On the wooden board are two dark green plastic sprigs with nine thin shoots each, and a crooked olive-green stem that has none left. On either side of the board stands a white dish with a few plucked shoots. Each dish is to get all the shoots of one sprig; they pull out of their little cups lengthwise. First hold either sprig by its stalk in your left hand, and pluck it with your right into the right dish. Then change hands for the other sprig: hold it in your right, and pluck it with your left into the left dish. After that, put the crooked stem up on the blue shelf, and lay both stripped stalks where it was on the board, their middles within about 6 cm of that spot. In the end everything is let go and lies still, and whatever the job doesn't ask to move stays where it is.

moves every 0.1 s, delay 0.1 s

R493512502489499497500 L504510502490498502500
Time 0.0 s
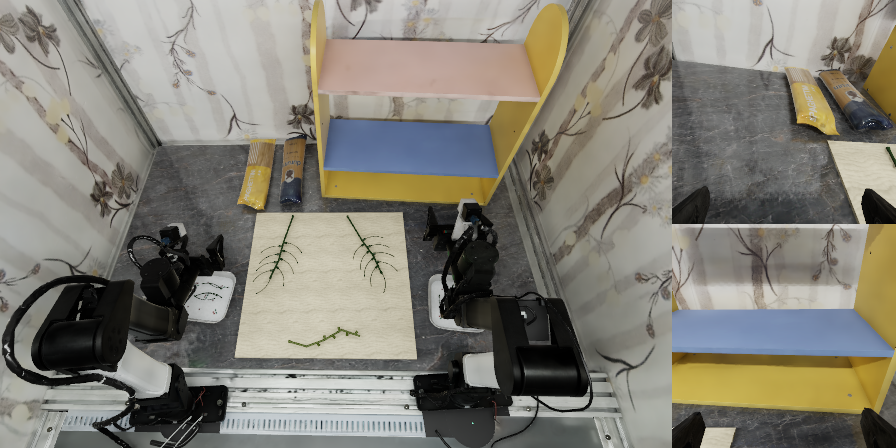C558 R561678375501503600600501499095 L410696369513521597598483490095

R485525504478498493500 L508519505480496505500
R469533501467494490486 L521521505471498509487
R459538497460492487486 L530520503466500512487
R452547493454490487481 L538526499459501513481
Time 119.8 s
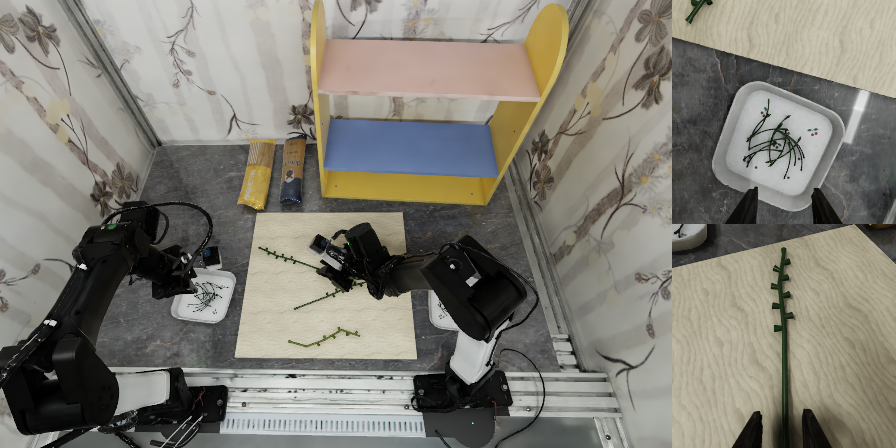C558 R482712354428561532538496592023 L413691335525596512525505403034

R493485452496503496500 L499500502
R494503434495503494500
R493516422494502494506
R490517422495502496506
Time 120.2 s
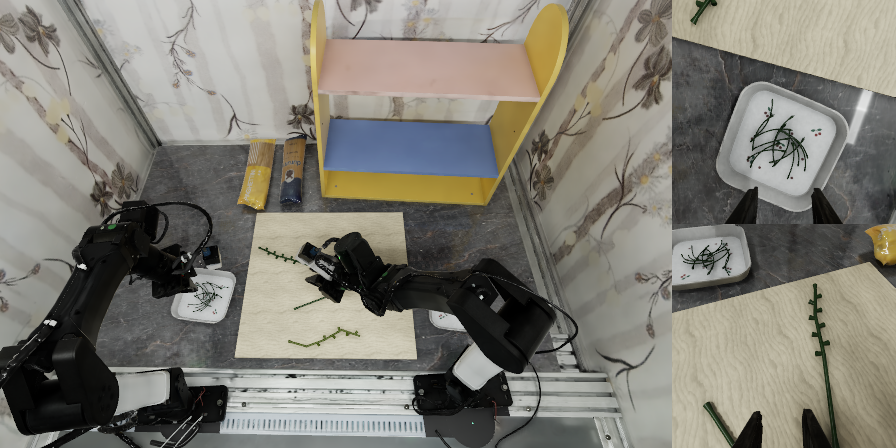C558 R476705335427561531536496593026 L413691336525596513525506403034

R487509429497501498506
R485503435498500499500
R490501452499500499500
R496502465499499498500
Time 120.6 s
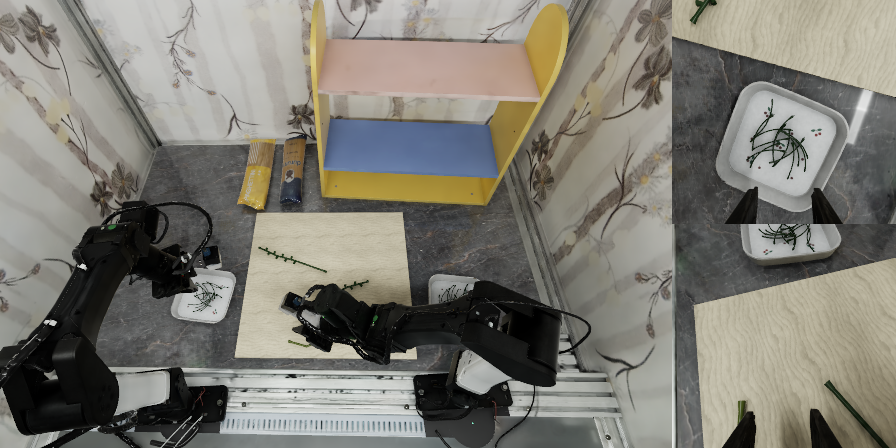C558 R470707313427564524530498595032 L413691336525596513525506403034

R504512484499500496500
R507521494499501493500
R508521497499501494500
R508519497499500494500
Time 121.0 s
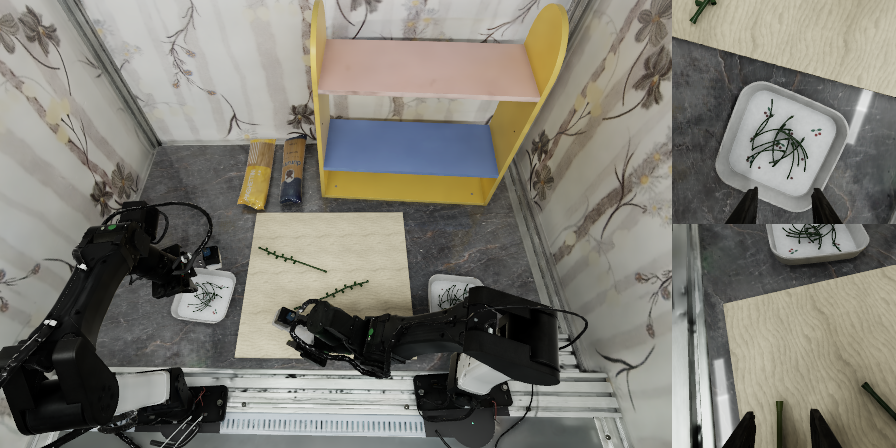C558 R468708308427565523529498596032 L413691336525596513525506403034

R507511496499500496500
R506508496
R506508496
R506508496499499497500
R506508497500499497500
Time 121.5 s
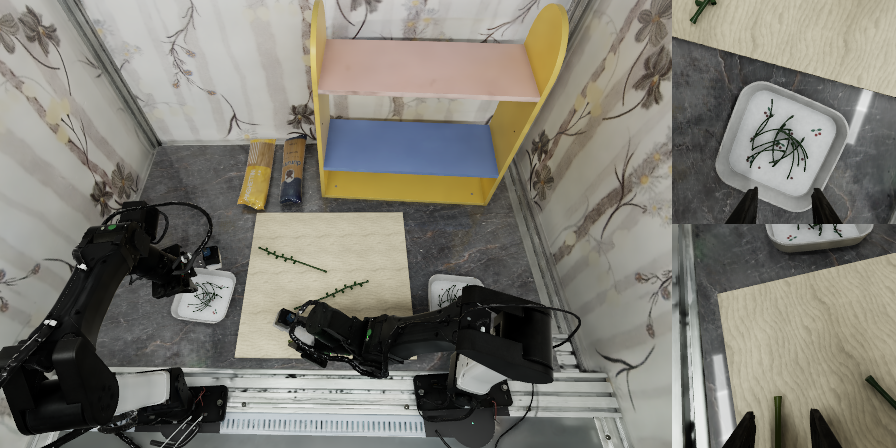C558 R469710308429566523529498596032 L413691336525596513525506403034

R505507497
R503505498
R502503498
R501502500
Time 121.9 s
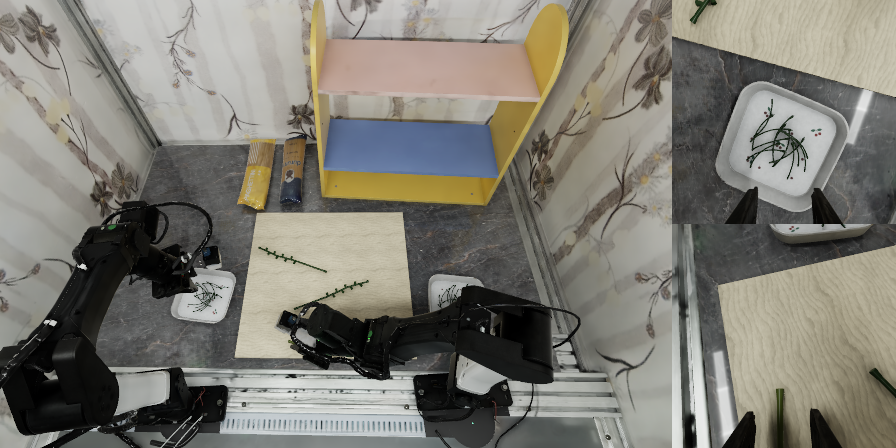C558 R470711307429567523529498596032 L413691336525596513525506403034

R501502500
R501502500
hold
hold
hold
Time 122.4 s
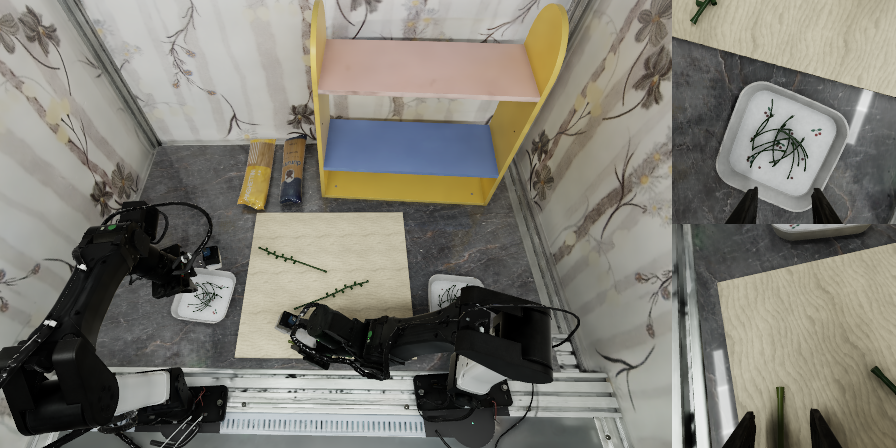C558 R470712307430568523529498596032 L413691336525596513525507403034

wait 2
R502507499499500498500
R505514498498500496500
R506517498498500495500
R506516498498500495500
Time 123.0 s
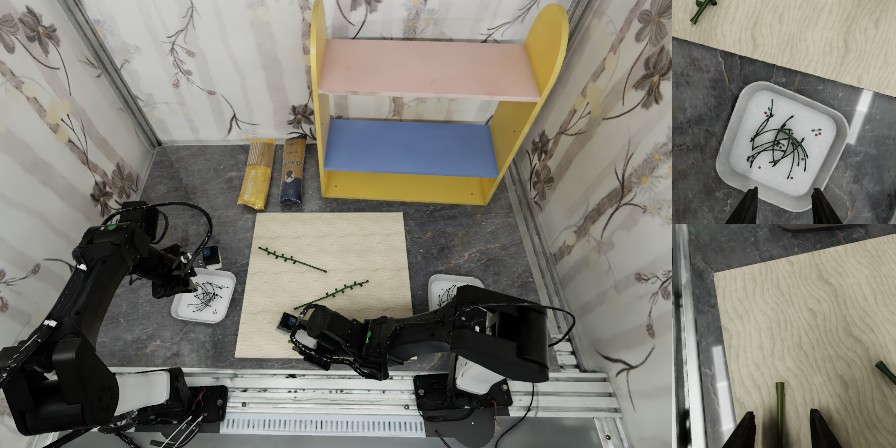C558 R471714307432570522529498596032 L413691336525596513525507403034

R505512498499500496500
R504510499499500497500
R503509499
R504510498499500497500
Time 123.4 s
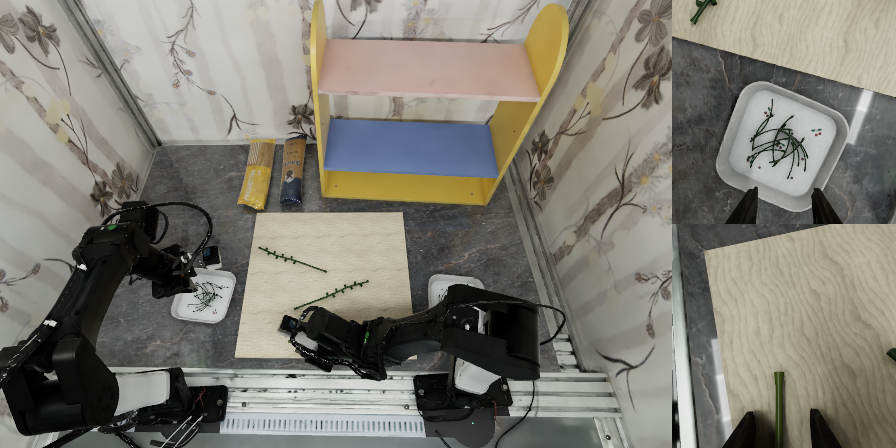C558 R472717307434572521529498596032 L413691336525596513525507403034

R505511498499500496468
R507512498498500495468
R508512500499501495487
R508512500499501495500
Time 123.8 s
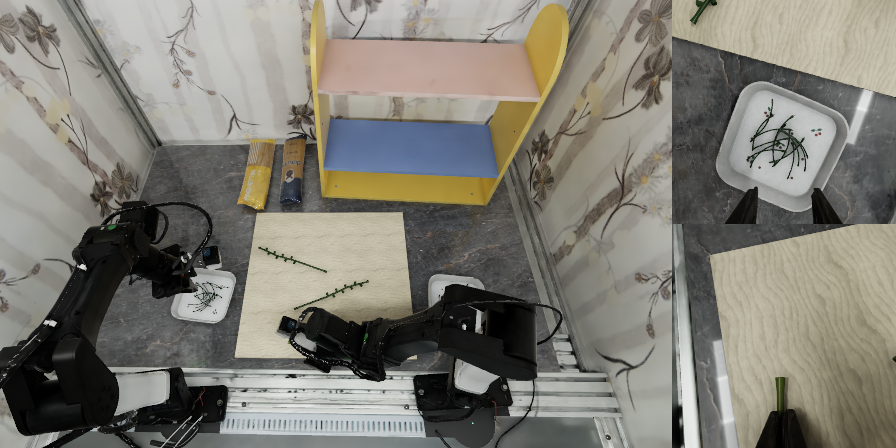C558 R471717306433571521528498596003 L413691336525596513525507403034

R508506500498501494500
R509500500498501493500
R512489501499501492497
R514477501499501492497
R517462516504501494497
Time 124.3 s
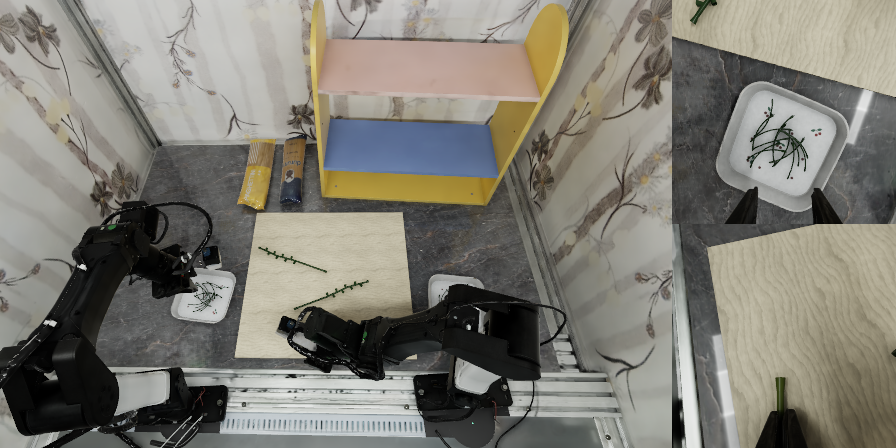C558 R473716305438576520528497596003 L413691336525596513525507403034

R517449531508502497497
R524448553513506499497
R531452565516508499497
R535457571517509499497 L501500501
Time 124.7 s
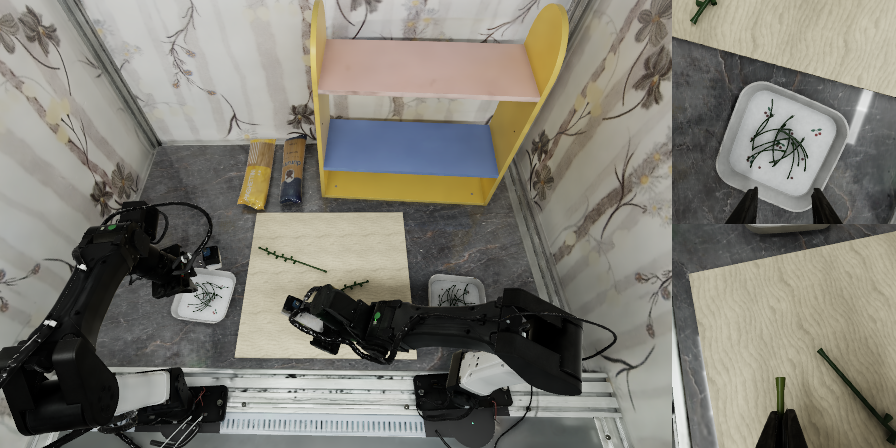C558 R478703316439574529533490594003 L413691336525596513525507403034

R534456572517508500497 L502500502501499500500
R531452572517508502497 L512499505503496498500
R528448572518507503497 L522498508505493496500
R526447575519507504497 L540502512506491492500
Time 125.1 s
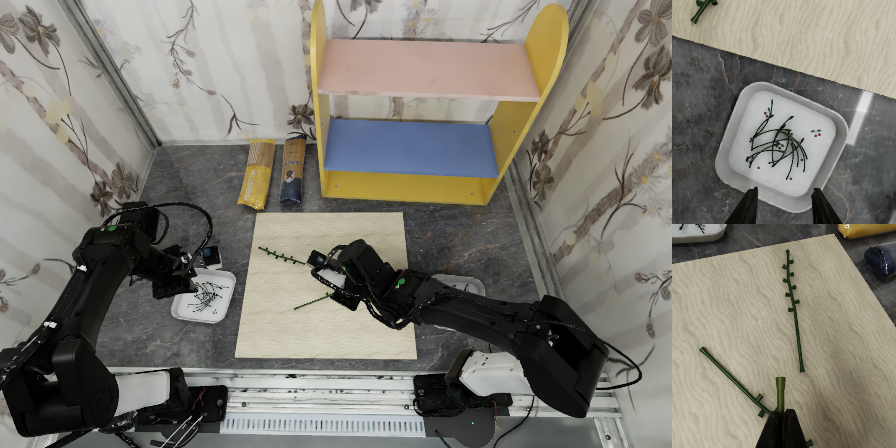C558 R491693341447569549546474585003 L414691335525596514526507404034

R524447578520508504497 L554505515506490489500
R525448579520509504497 L567509516506490486500
R525448579520509504497 L573509518506490484500
R525448579520507504497 L574511520507489485500
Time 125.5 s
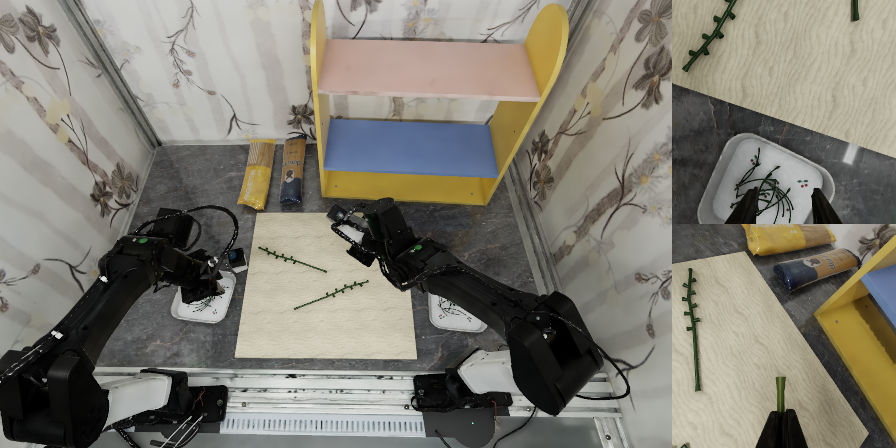C558 R503682365455560566556462573003 L430695335531594517529507405034

R524448579520506504497 L573513523507488487500
R520459580517503504497 L574514523506488486500
R517470580514500504497 L575514523506488486500
R516480581511497504497 L575511521507489486500
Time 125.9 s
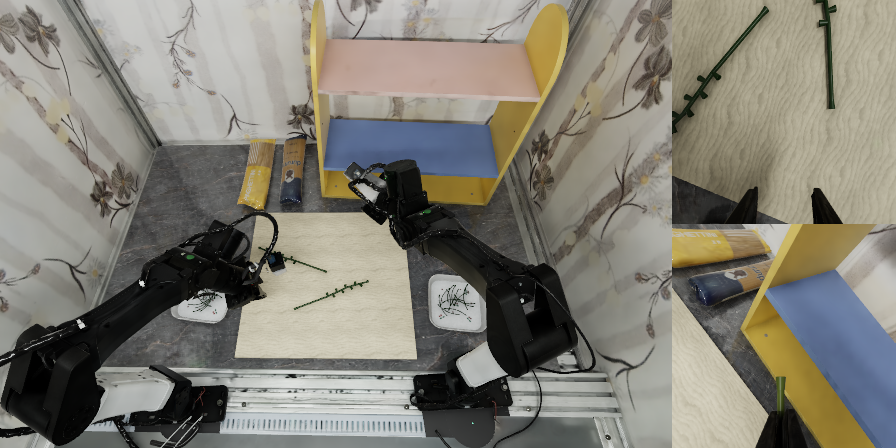C558 R513674390463551577563453562003 L453701335540590519533505406034

R515486580510496504497 L576508520508490485500
R515489574508496504497 L573502521509492485500
R514492567506497503497 L569496522509493485500
R512487551505497503497 L555492520508495489500
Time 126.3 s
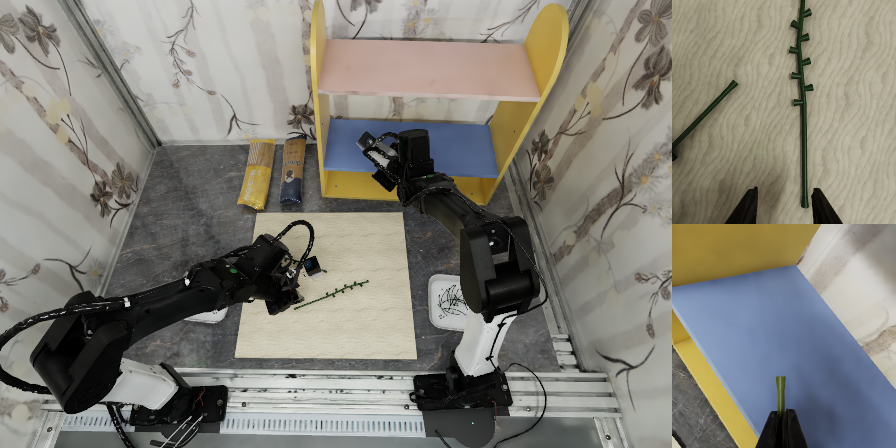C558 R521677415464549579564451559003 L473707335547586522537503407034

R511484537505498502497 L545488518507496491500
R503494516502500502497 L524497512504499495500
R496505505500502503497 L507512503499502498500
R495507501500502503497 L502513502
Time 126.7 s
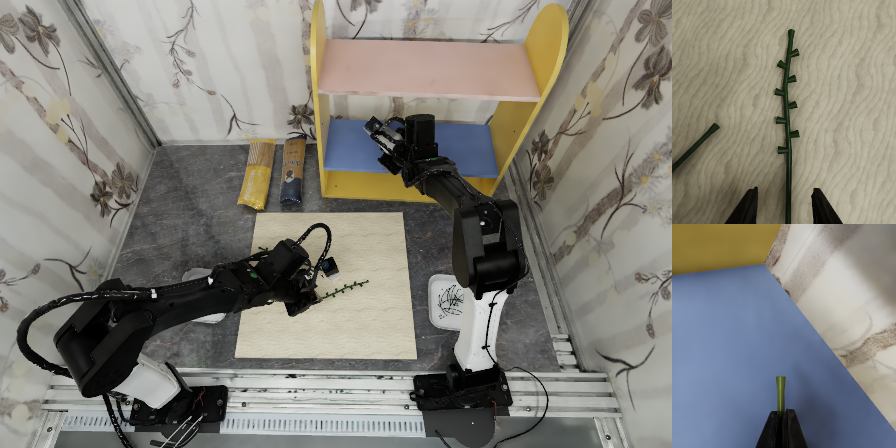C558 R525677426464547581565450558003 L482709335549584522538503407034

R498504502500502503497 L504509502500502499500
R498499503 L507502505502501498500
R499494504502501503497 L508499506503501497500
R499493503503501503497 L508499506503501497500
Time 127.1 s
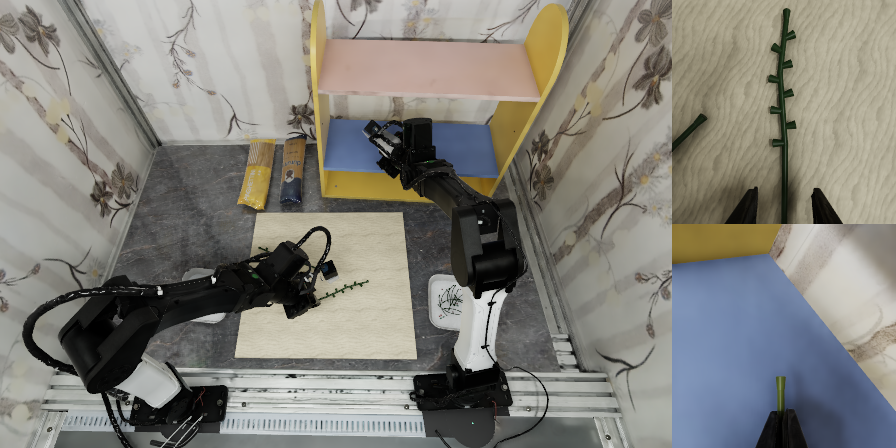C558 R524680426465549580565451558003 L481712334548585520537501407034

R499493503503501503497 L508499506503501497500
R499494503502500502497 L508499506503501497500
R499496502 L507500505502500498500
R499497501 L505500503
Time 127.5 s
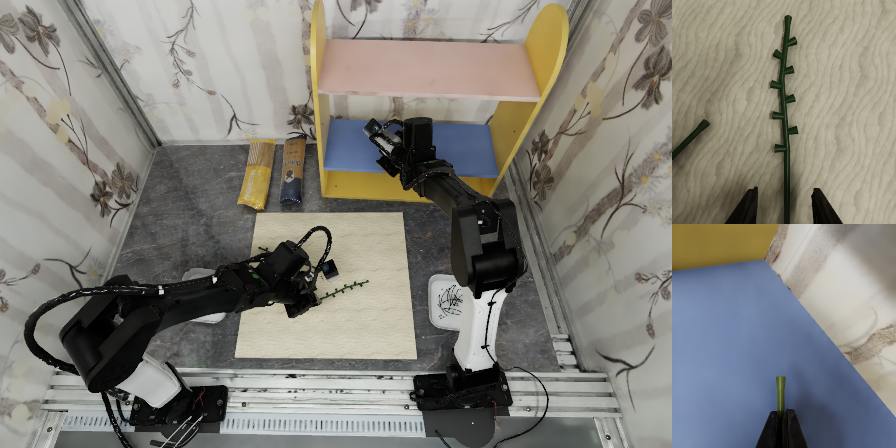C558 R524679426465547581566452557003 L482712335549584521536502407034

R499497501 L503499502
R499498501 L502498501
R499498501
R499498501
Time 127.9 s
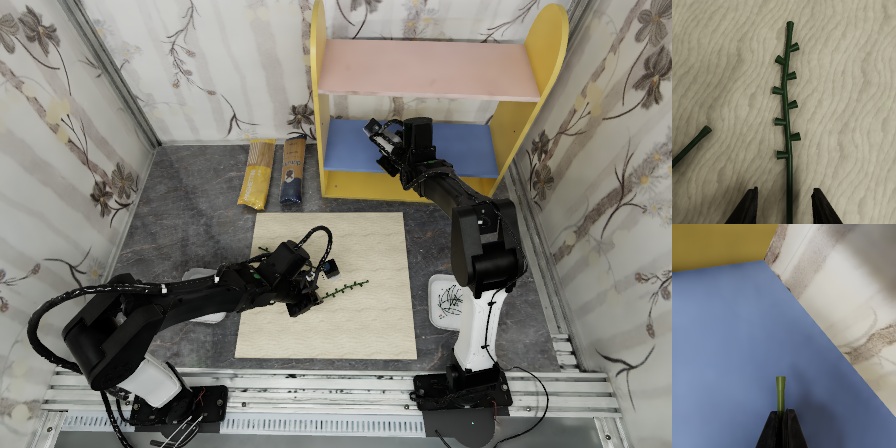C558 R524679426465547581567452557003 L482712336550584522536502407034

R499498501
R499498501
R500498501
R500497501
R500497501
hold
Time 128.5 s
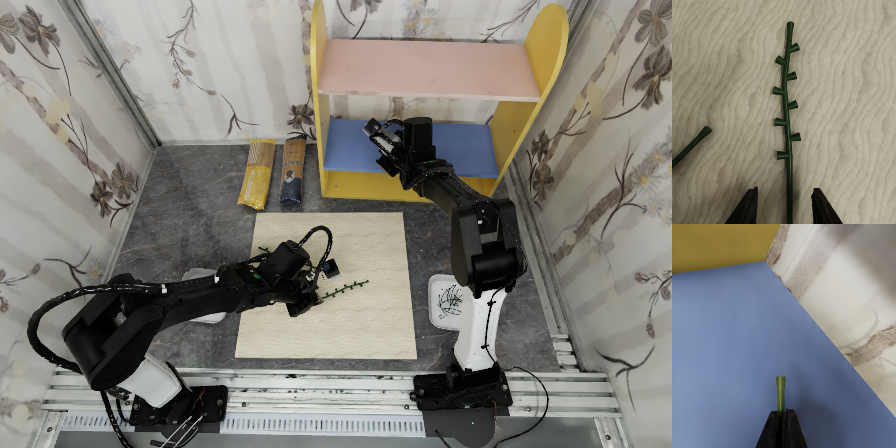C558 R524679427464547581566452557003 L482712336550584522537502407034

hold
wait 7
R500508500499500500497 L499505500499500501500
R500515500497500499497 L498510499498500502500
R500518500497500499497 L498514498497500503500
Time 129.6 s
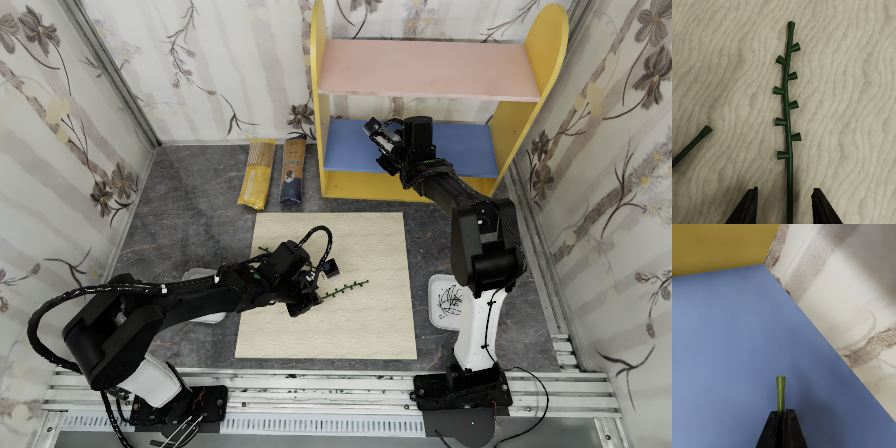C558 R524679427464547581566452557003 L482712336550584522537502407034

R500517500497500499497 L497516497496501504500
R500511500 L498514498497500503500
R500507499 L498512498497501503500
R501504499499500500519 L498510498498501502500
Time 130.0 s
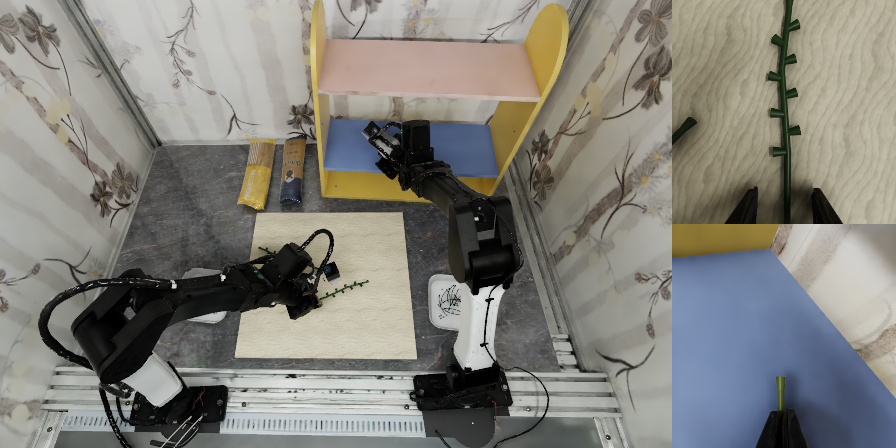C558 R524683427464549579566453559003 L482716335547586519537501407034

R501503499499500500519 L498510498498501502500
R500501499499500500514 L498510498498501502466
R500499499 L498511497497501502466
R500497498 L497512496497501502486
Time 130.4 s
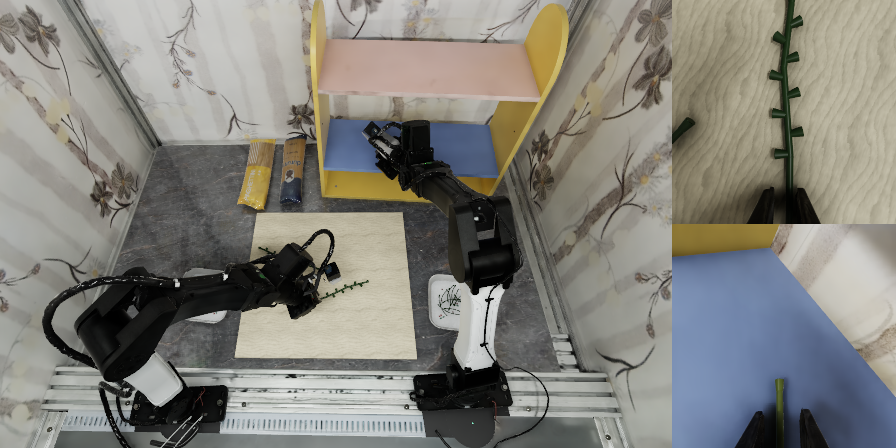C558 R524683427464549579566453559021 L482717336546586520537501407003

R500495497 L496511495496501502500
R500487487 L495504494496501503500
R501480479499501500500 L494497492495501504500
R500474468500501500500 L494486490495502504498
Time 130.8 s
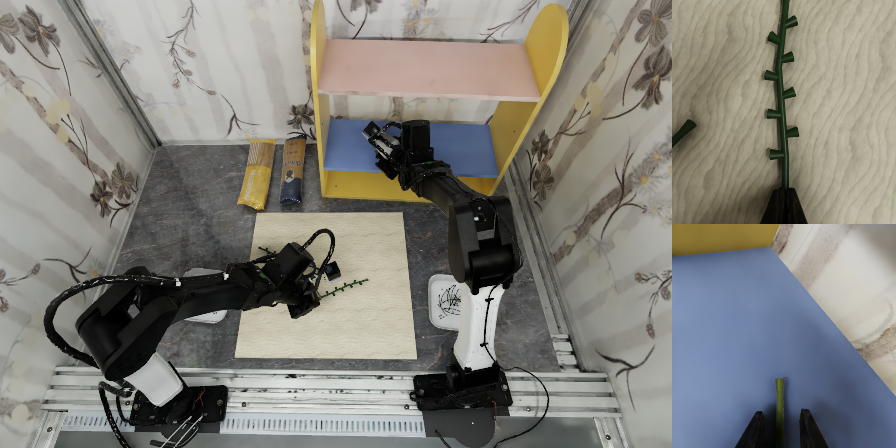C558 R524683427464550579566453559021 L482716336546587519537501407003

R499468461503501501500 L493476488496503503498
R498470455504502501500 L491477470497509502498
R499475452504503501500 L490479454498515500498
R498483449502503501500 L490488439499521499498
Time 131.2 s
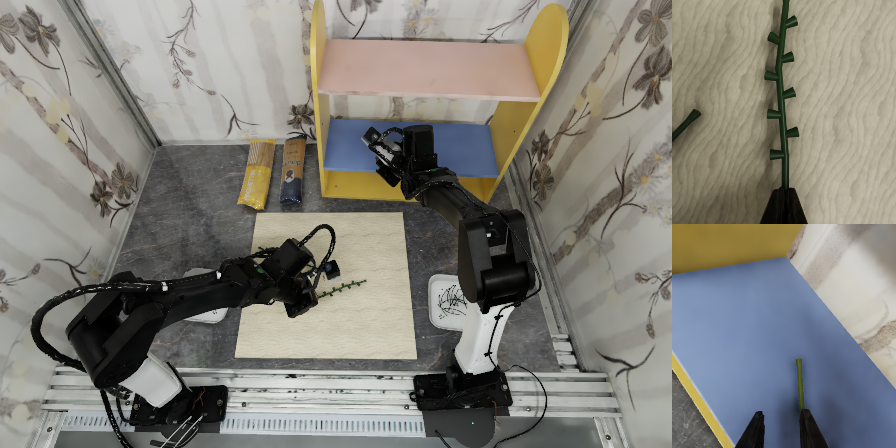C558 R523677413464550579565453560021 L481709331545588516533500406003

R497487449502503501500 L486501429499524499498
R494496449498502501500 L489510435500522497498
R491505450494501500500 L495512445502518495498
R484513455491499500500 L499514467502510495498
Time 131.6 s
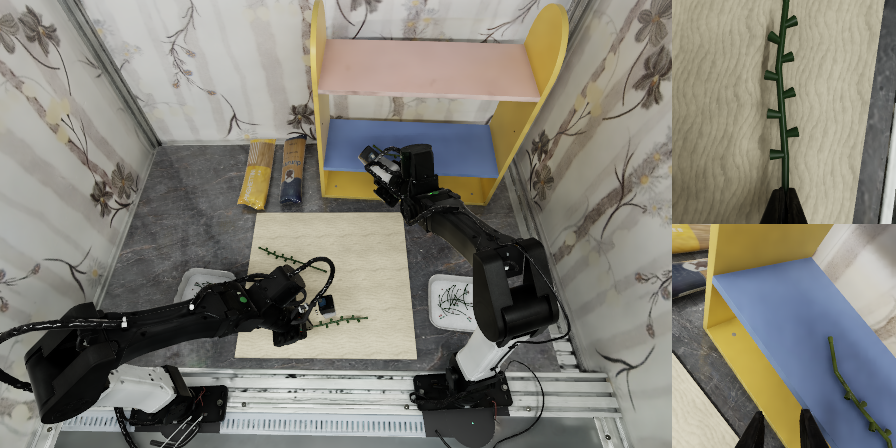C558 R520677399463551578564454561021 L478709313548588507514500401003

R480520458488498499500 L501515484503503496498
R473526464486497498500 L500517496502499498498
R469528469485496498500 L498519499500499500498
R468528471485496498505 L497517500
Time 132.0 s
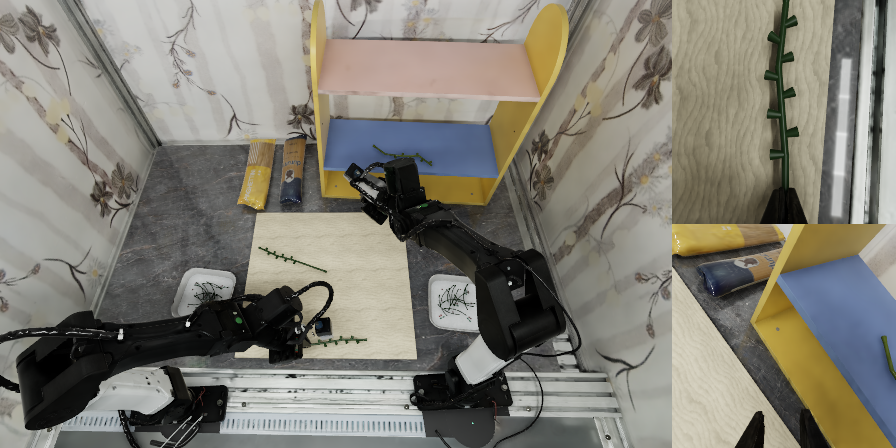C558 R510681388459559570560460569021 L477714306550587506508502400003

R467528473484496498505 L496515499
R466527472484495499505 L495510498499499501522
R464525469484494500500 L494508498499499501522
R464527467484494500500 L496498499499499501516
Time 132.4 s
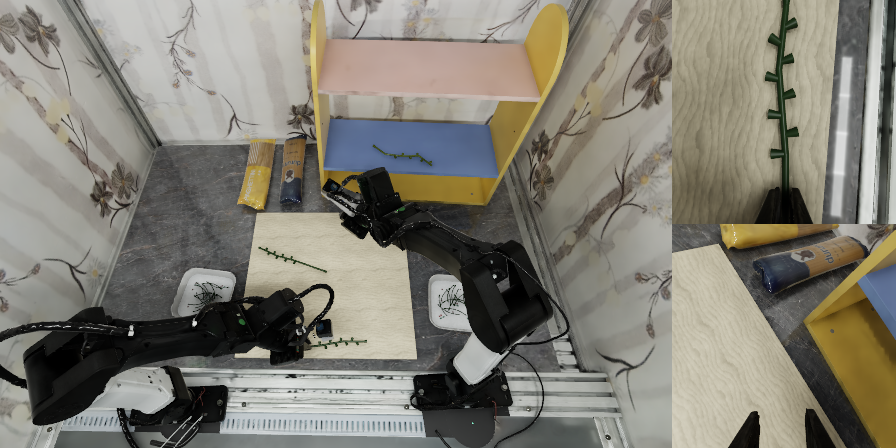C558 R497689379454568557553469579027 L477716306549587505509501400016

R463528466483493500500 L497490500
R463528467483493500500 L493484498499500502500
R464527468483494499500 L491478497499501503500
R466525468484494499505 L481470496498505504500
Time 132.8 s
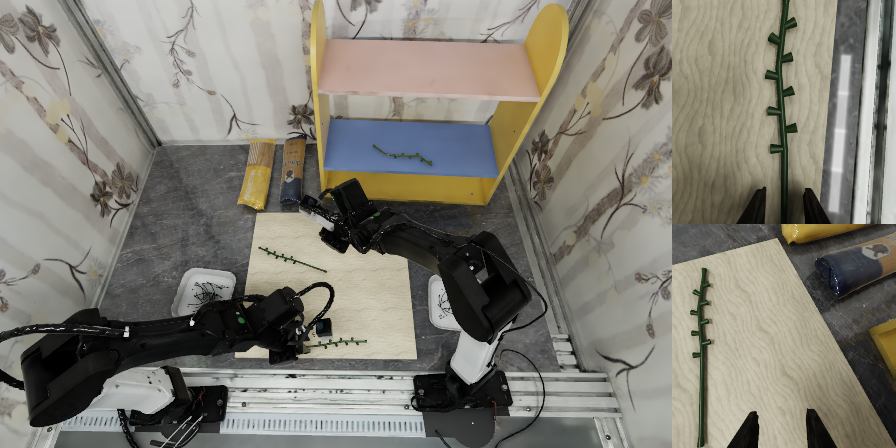C558 R483699370449576540544483588028 L477712306548588505509501400024

R468525469485494499505 L470467495496508506500
R474521473487495499500 L452467502496510507500
R479518478489496498500 L438470507496511509500
R485511483491497499500 L428473513497511510507
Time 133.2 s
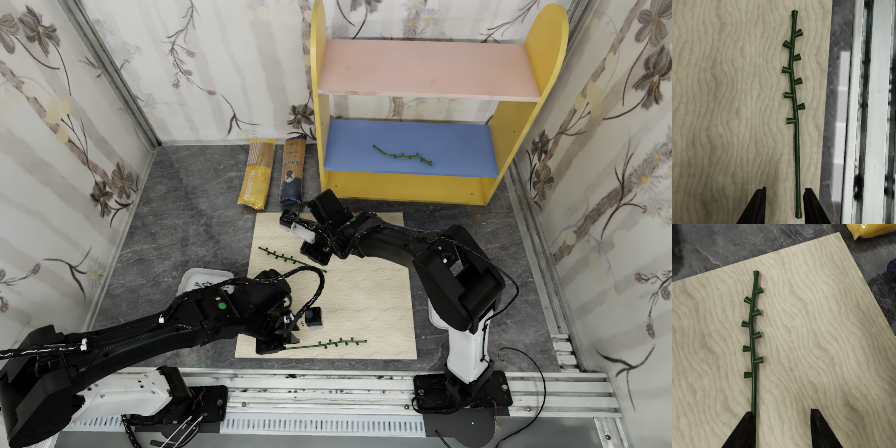C558 R473705363447580529538491592032 L469702310546589505507502400024

R489506487493498499500 L426473515497511510507
R500514491495500497500 L436484520497506508507
R509524494497502494500 L447496523496501506500
R510523495497503495500 L461502514495502505500
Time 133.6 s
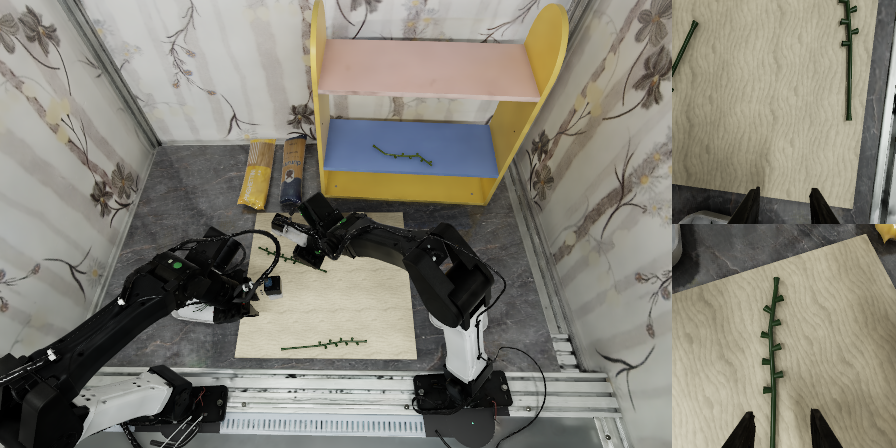C558 R469707361447581525536495593032 L447693323538592508510505401032

R509519495498502495500 L470499507495504504500
R508513495498502497500 L483495499497506501500
R506509496499502497500 L492496495497505500500
R507509495499502497500 L498501491496505500500
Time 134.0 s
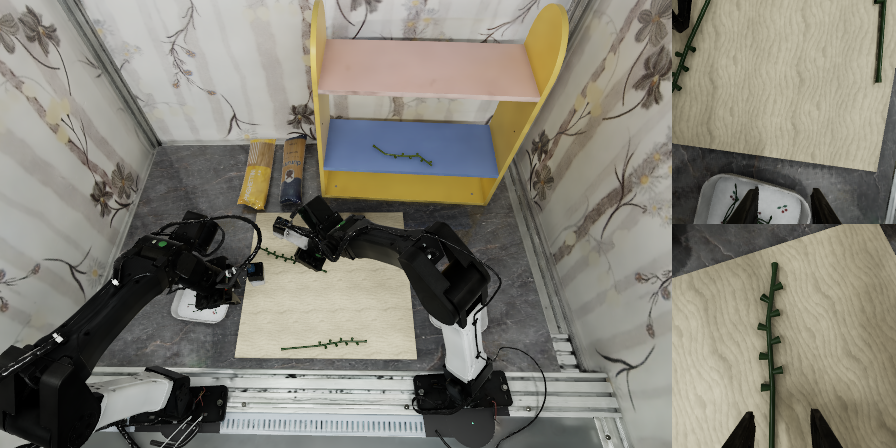C558 R470709361449582525536495593032 L438692328533594508510504401033

R507509495498502497500 L499502491495503499500
R506508495498501498500 L499501493496502499500
R503504496 L500501494496502499500
R502502497 L501500495497501498500
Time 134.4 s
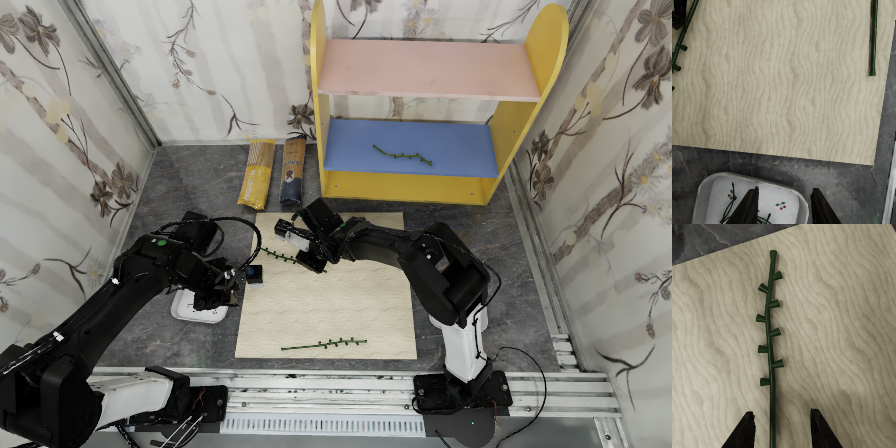C558 R471712360451583524538495593032 L438693327533594505507503400033

L501500496
L501500497
hold
hold
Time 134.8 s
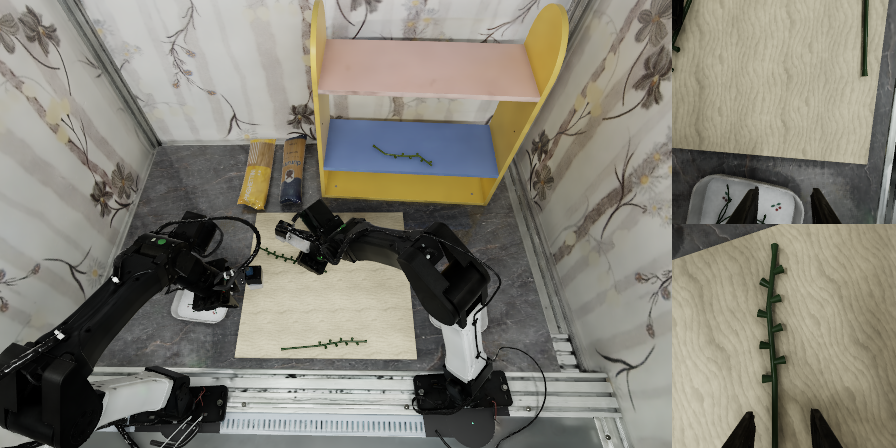C558 R472712360451584524538495593032 L438693326534594503506501400033

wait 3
R501504499499500499500
R502510498498500498500
R502513497498500497500
R503517496497500496500
R503519496496500496500
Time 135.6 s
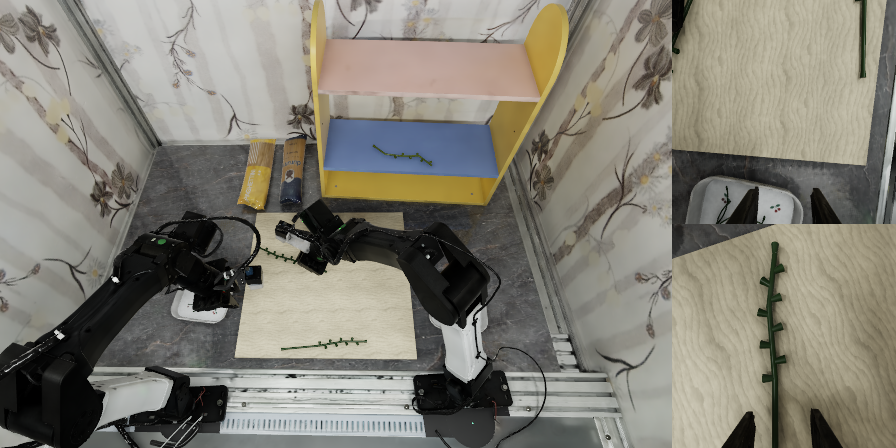C558 R472713360451584524538495593032 L438693326534594503506500400033

R504520497496500496500
R504518497497500497500
R504516497497500497500
R503514498497500497467
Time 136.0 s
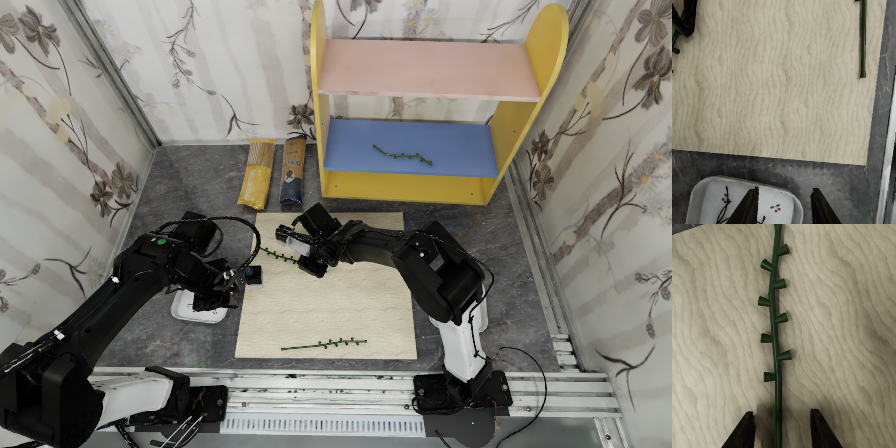C558 R472716359453586522537497593032 L438692326534594503506500400033

R502513499498500498467
R502510499498500498487
R502510500
R503500499498500497500
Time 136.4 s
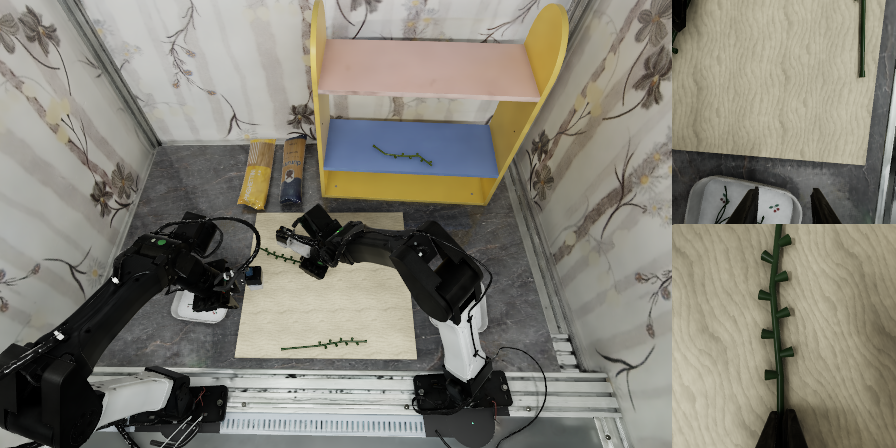C558 R472717358454586521537497593003 L438693326534594502506500400033

R504491498497500497500
R504478494498497497497
R504467491499495498497
R513468472499488500497
R518470456500481503497
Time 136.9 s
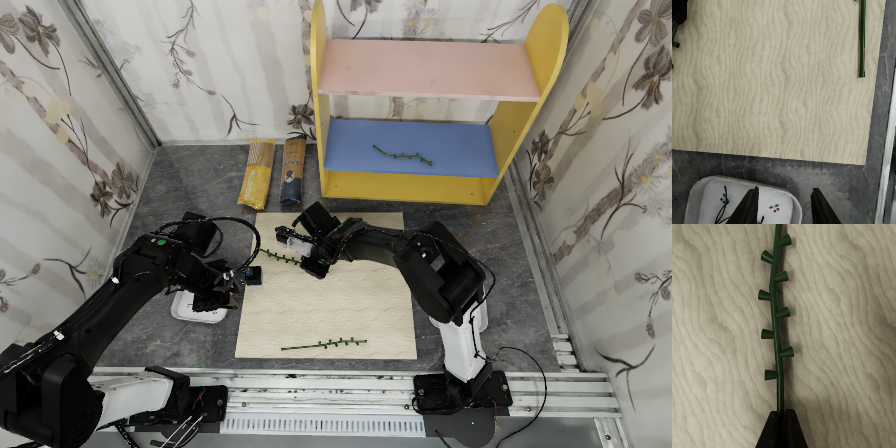C558 R474714357456588518536499593003 L438693326534594502506500400033

R524479441501476505497
R526489434502473506497
R529495432501474505497
R529496433501475504497
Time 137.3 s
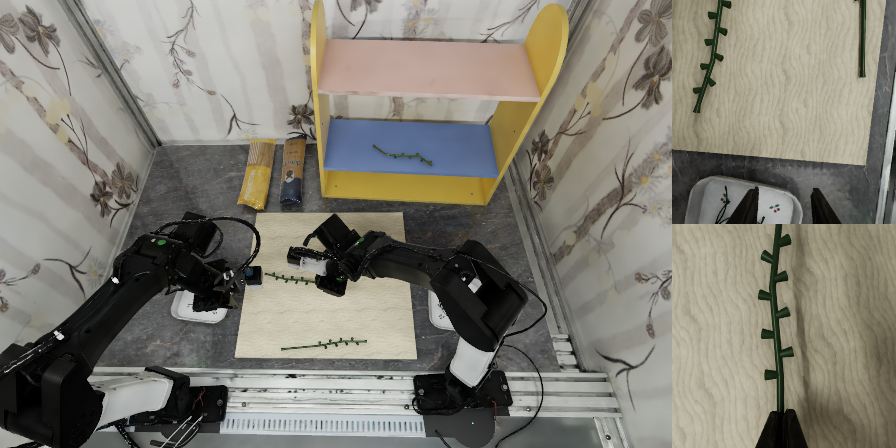C558 R484710339452587509517499598003 L438693326534594503506500400033

R523498442502479506497
R518502449503482507497
R512510465502490505497
R506512480501496504497
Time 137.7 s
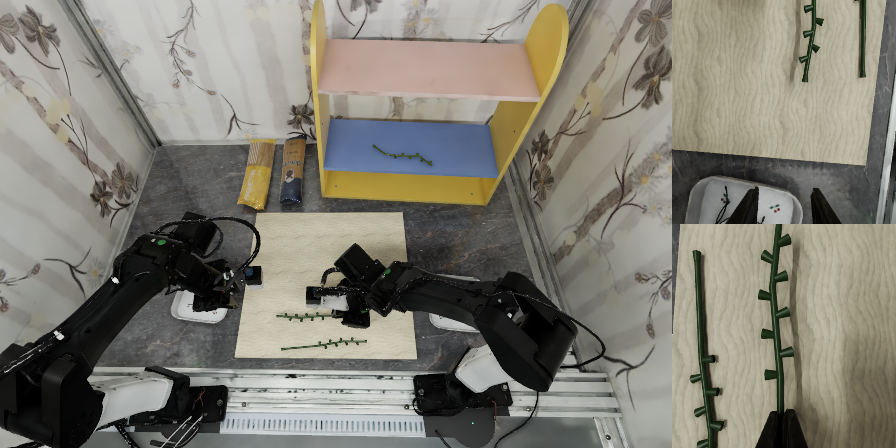C558 R493712319449586501499498600003 L438693326534594503506500400033

R500512493500499503497
R498513499499499501497
R497509500
R498509499
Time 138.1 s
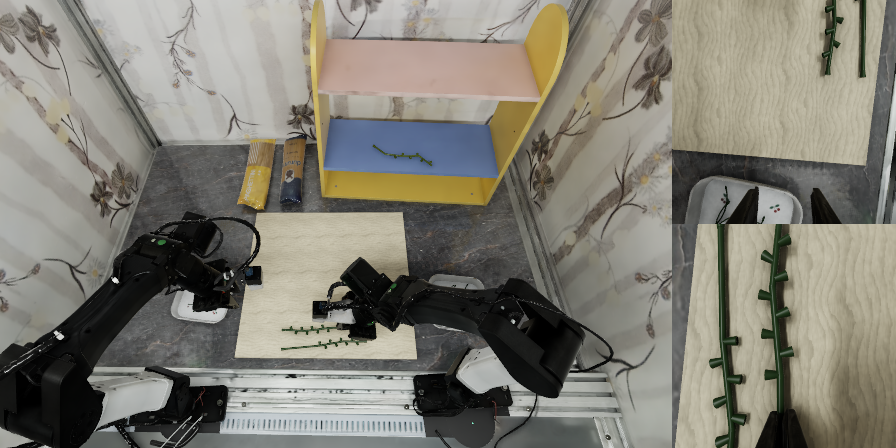C558 R495716316449586500497498600003 L438693326534594503506500400033

R499505498498499500521
R500503497498499500521
R499493498498499500516
R498484499
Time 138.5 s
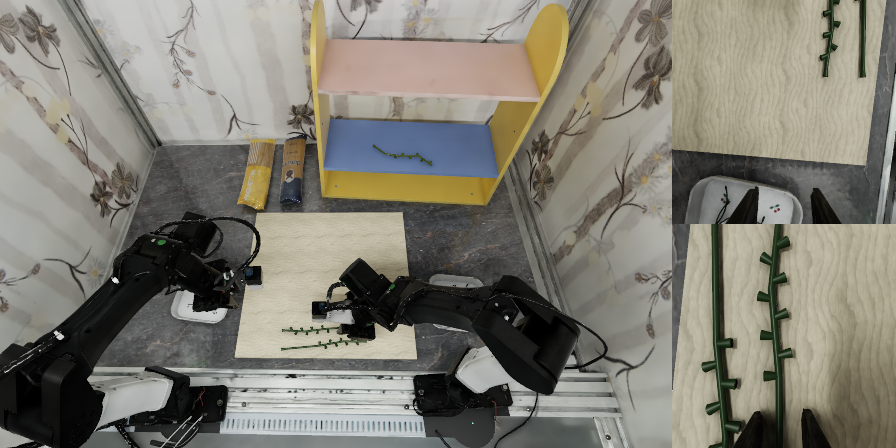C558 R495717316449586500497498600023 L438693326534594503506500400033

R502479496497499499500
R504474495497498498500
R515467496497496496500
R526461497497494493500
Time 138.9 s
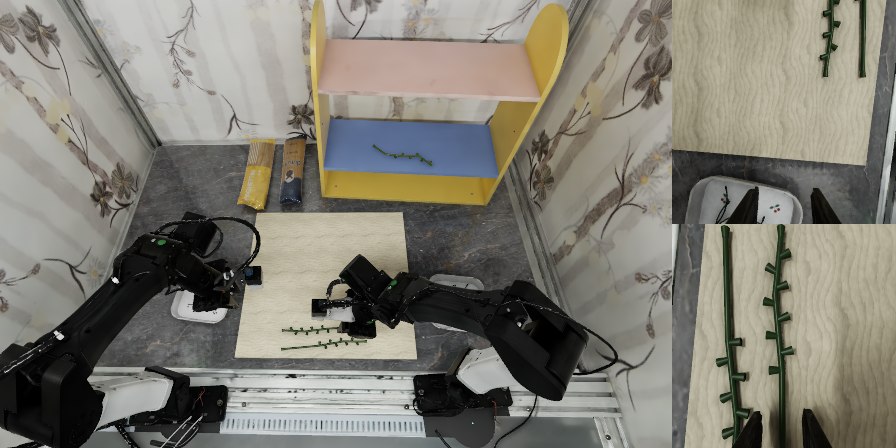C558 R496712315450586499496499600023 L438693326534594503506500400033

R541454507499493492505
R554451514500492491505
R554468524500497489506
R548486527499502487500
